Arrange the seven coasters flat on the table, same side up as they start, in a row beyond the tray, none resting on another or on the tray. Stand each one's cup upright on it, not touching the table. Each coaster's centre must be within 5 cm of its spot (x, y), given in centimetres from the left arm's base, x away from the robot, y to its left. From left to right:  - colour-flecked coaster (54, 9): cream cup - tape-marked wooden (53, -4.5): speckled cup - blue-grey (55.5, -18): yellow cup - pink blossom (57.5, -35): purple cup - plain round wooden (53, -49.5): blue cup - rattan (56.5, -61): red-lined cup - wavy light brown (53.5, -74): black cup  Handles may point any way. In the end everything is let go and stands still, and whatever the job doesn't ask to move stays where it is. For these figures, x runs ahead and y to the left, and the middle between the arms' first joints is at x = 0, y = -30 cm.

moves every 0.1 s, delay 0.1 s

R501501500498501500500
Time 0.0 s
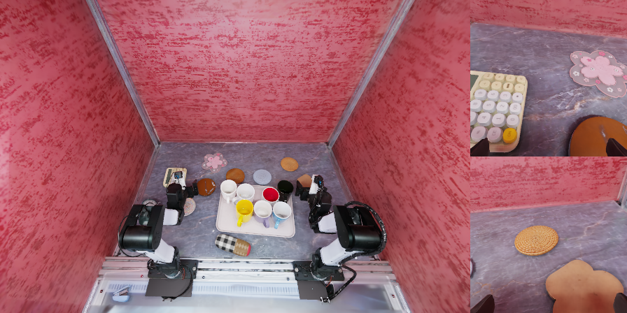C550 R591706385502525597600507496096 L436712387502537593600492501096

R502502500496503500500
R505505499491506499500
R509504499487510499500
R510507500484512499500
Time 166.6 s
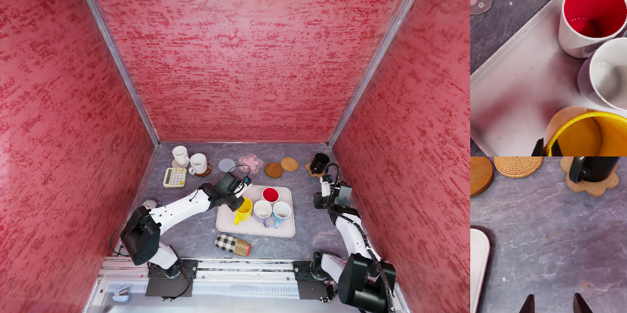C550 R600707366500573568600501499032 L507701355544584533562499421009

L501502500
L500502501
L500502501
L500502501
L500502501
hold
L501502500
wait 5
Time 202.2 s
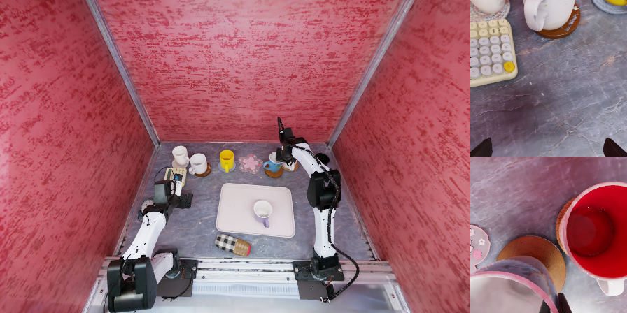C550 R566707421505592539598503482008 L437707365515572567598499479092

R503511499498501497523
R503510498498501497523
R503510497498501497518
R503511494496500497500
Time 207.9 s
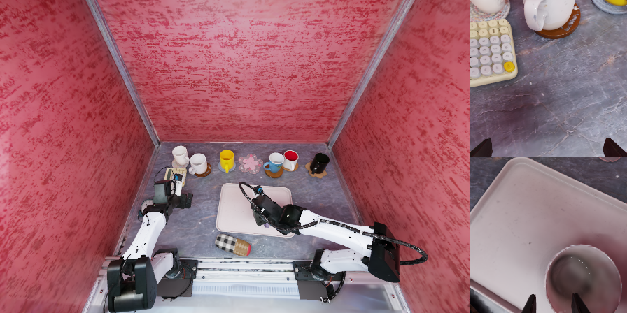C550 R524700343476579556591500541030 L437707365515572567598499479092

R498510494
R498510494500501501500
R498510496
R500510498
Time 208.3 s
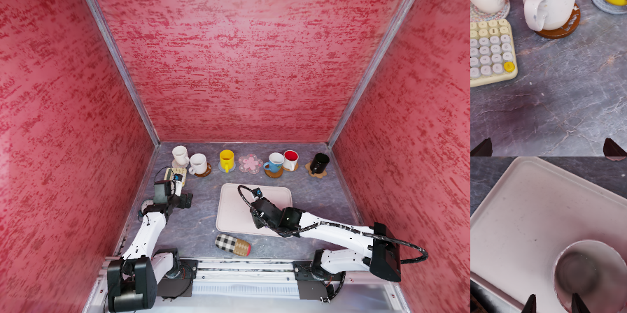C550 R523700341474579556591500542030 L437707365515572567598499479092

R501509501
R502509501
R502510501
R502508500
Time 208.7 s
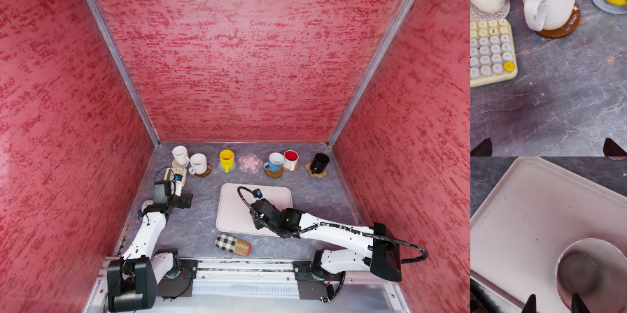C550 R523701340474579556591501542030 L437707365515572567598499479092

R501506501
R500503501
R499503500
R500503500
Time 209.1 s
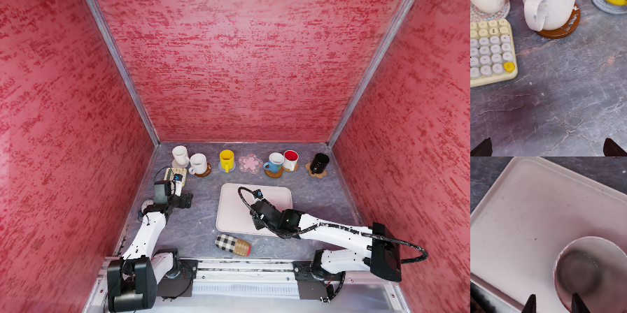C550 R523702341474578556591501541030 L437707365515572567598499479092

R500503500
hold
hold
hold
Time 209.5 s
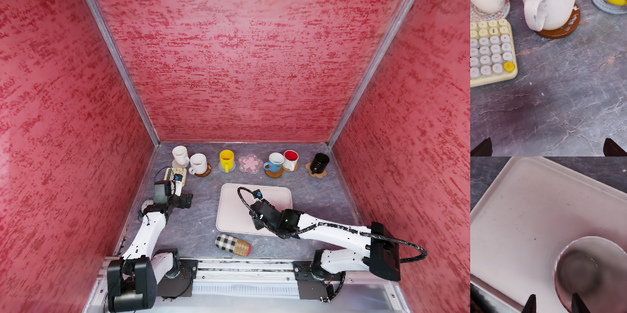C550 R523702341475579556591501540030 L437707365515572567598499479092

hold
R500508504
R500516507
R499526513
R495529517
R491524518
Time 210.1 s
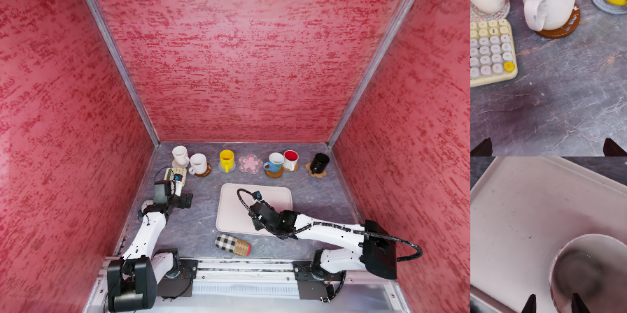C550 R524709342477580556592499539030 L437707365515572567598499479092

R487518515501497503500
R487507510501496504500
R491503504500496503500
R495502501499497502483
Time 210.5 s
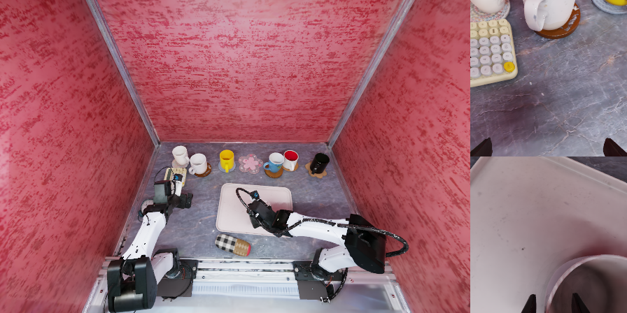C550 R522715347477578558592498539030 L437707365515572567598499479092

R497503499499497501483
R498504499498497501486
R498504498498498500495
R500505498498498500495
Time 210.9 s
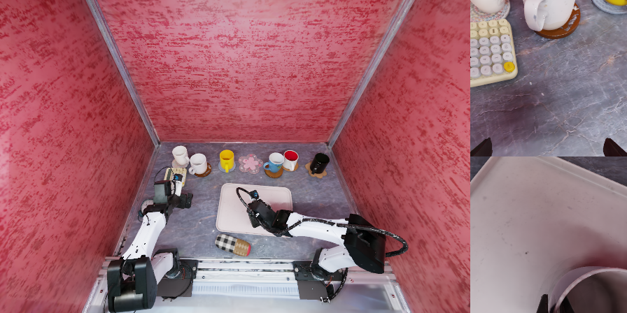C550 R521714347475578558592499540011 L437707365515572567598499479092

R500506498498498500495
R500506498498498500490
R500507498498499500490
R501501498498499500490
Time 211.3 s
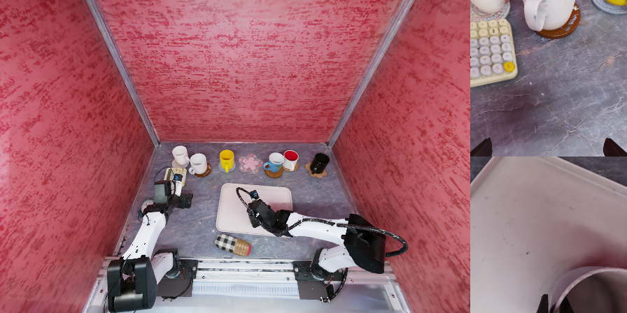C550 R521714347475577558591499541011 L437707365515572567598499479092

R501495498
R501481498
R501467497
R501461498
R498456502
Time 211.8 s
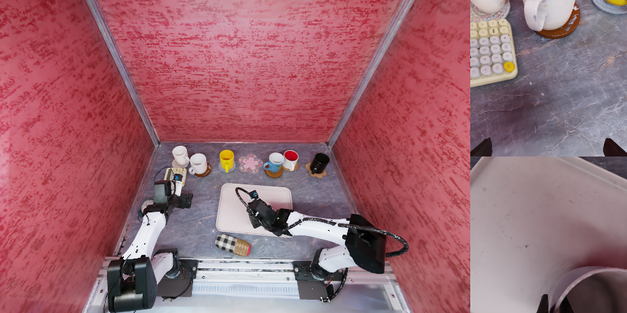C550 R522714346477581554591498542011 L437707365515572567598499479092

R496463504503501504491
R497472505503501503491
R498478505503501503491
R496479505503501504490
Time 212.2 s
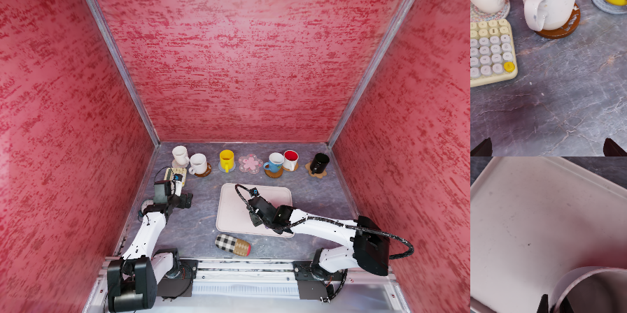C550 R522709345478582553591498542011 L437707365515572567598499479092

R494477506504501505491
R493476507505501506491
R494478507505501506491
R497484505504501504491
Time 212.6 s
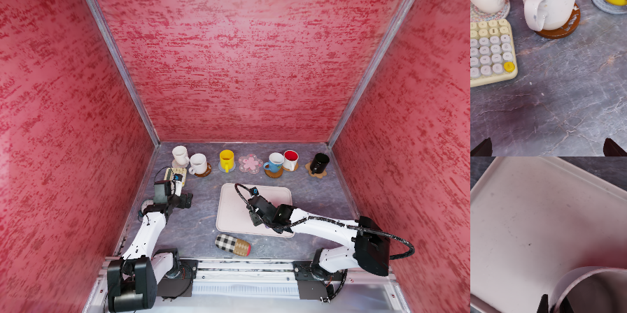C550 R521706346477581554591498542011 L437707365515572567598499479092

R498492504503501502491
R499497503
R500500503
R500500503
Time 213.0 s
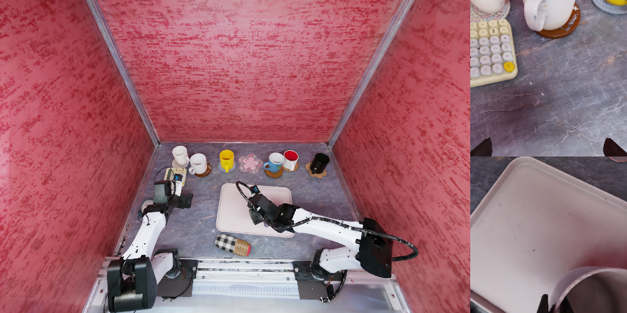C550 R521703346474579555591500542011 L437707365515572567598499479092

R500500502
hold
hold
hold
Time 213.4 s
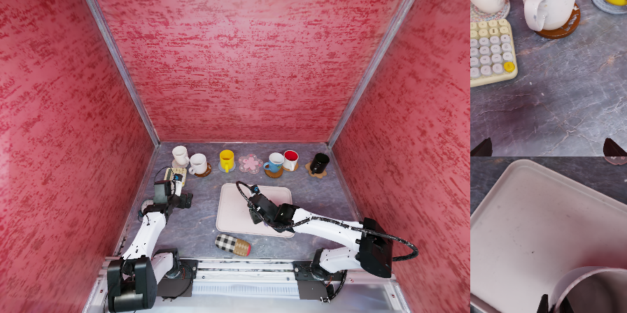C550 R521703347475579556591500541011 L437707365515572567598499479092

hold
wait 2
R498502508
R496502515499499500491
R491502528499497500491
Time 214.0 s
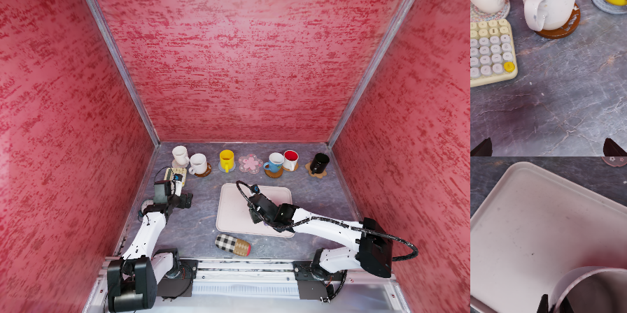C550 R521703348475578557592500540011 L437707365515572567598499479092

R485500536499495500491
R480498537499493501491
R478497537499491502491
R478498536499490502491
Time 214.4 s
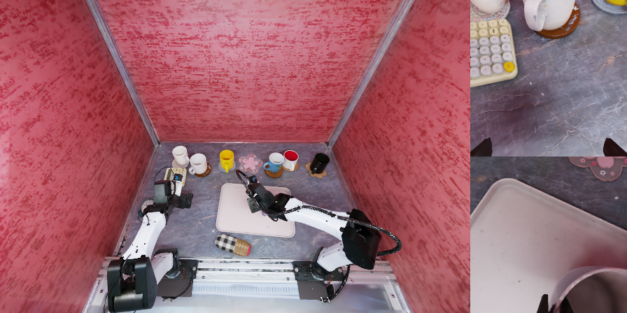C550 R520704361478579557592498538011 L437707365515572567598499479092

R479499537499491502491
R480500538499491502491
R480500538499490502491
R481500538499490502491
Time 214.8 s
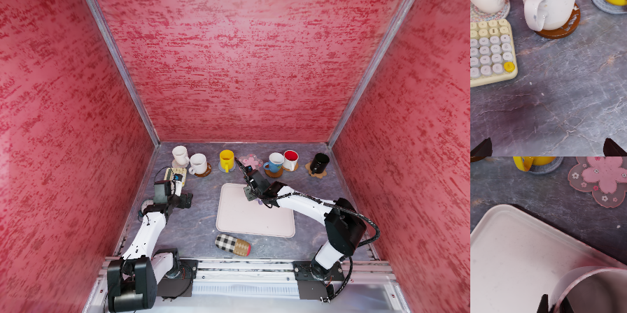C550 R516704374477579557591498541011 L437707365515572567598499479092

R481499539499490502491
R482499539499490503491
R483500538498490502491
R486502537498491502491
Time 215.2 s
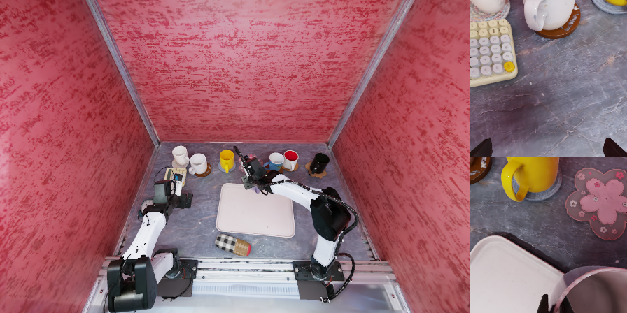C550 R513704389474578556590498544011 L437707365515572567598499479092

R487503537497491501491
R489505535497490501491
R492506535496490501491
R494506535496490501491
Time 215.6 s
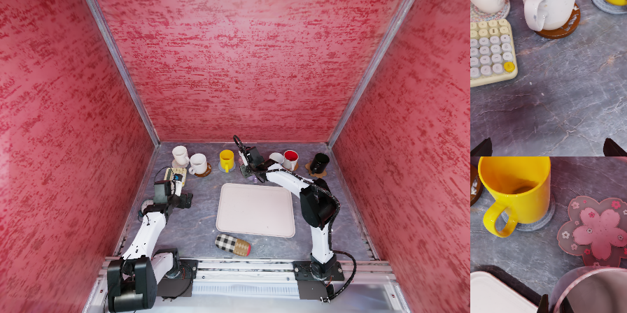C550 R511704404472578556589498546011 L437707365515572567598499479092

R495506534496490501491
R495506534496490501491
R494507533496490501491
R494507532496490501491
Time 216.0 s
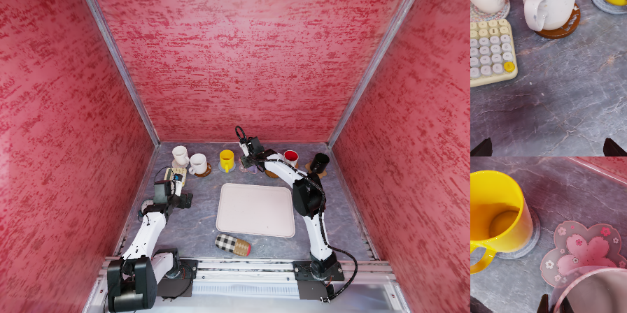C550 R511704419470578556587498549011 L437707365515572567598499479092

R494514525495491501491
R495520519495491501491
R495526506494492501491
R494529497494492501491
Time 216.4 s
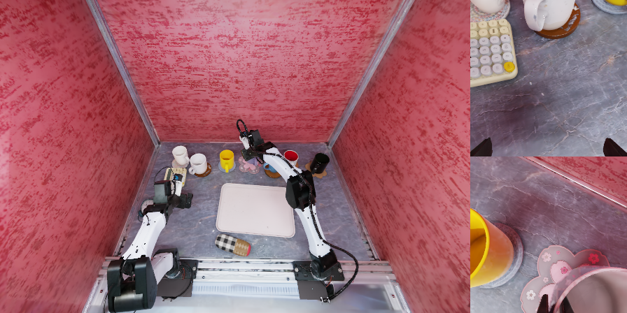C550 R512706431469577555586498551011 L437707365515572567598499479092

R492526492495493501491
R491523492497494502491
R491518494498494503491
R491512496498495503491
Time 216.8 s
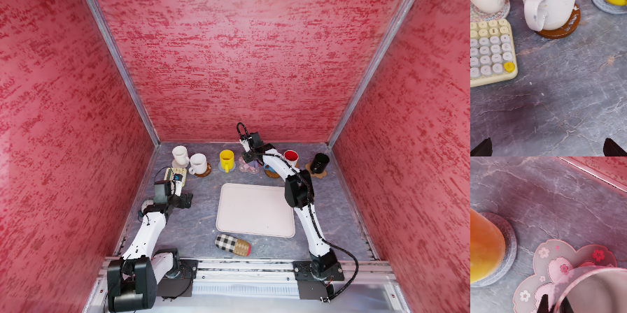C550 R513713431470580552585498552011 L437707365515572567598499479092

R490503498499495504491
R490503497499495504491
R491502497499495504520
R490501497499495504520
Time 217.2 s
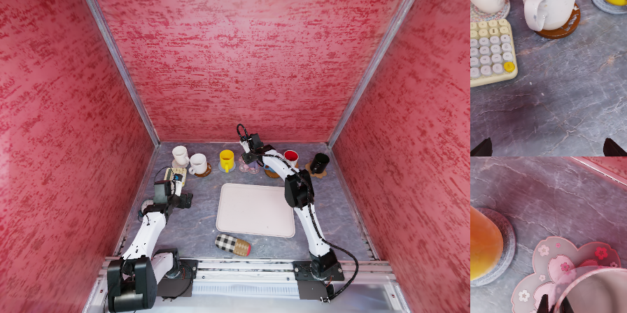C550 R513714431470580552585498552012 L437707365515572567598499479092

R492502496499495503516
R495506493497496501500
R497500492496497501500
R497492492496497501500
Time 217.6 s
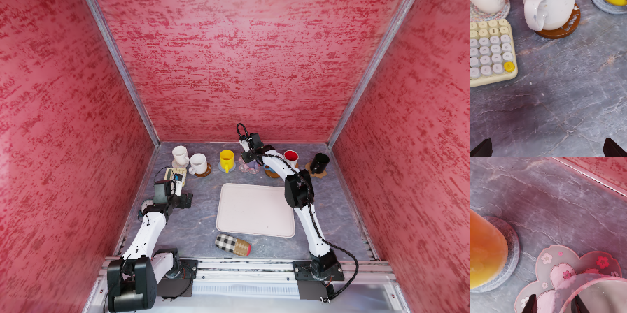C550 R512713432467578554584498554029 L437707365515572567598499479092

R503480485495498501500
R508471476495498501500
R512476469494498500500
R513477467494498500500
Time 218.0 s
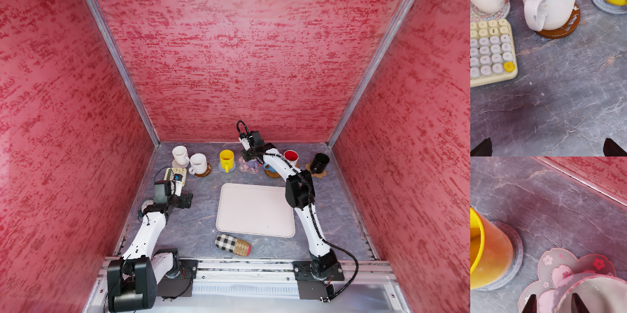C550 R512707431466577554584498555029 L437707365515572567598499479092

R509485475495498500500
R506498481494498499500
R505509485493498499500
R505513485492498498500
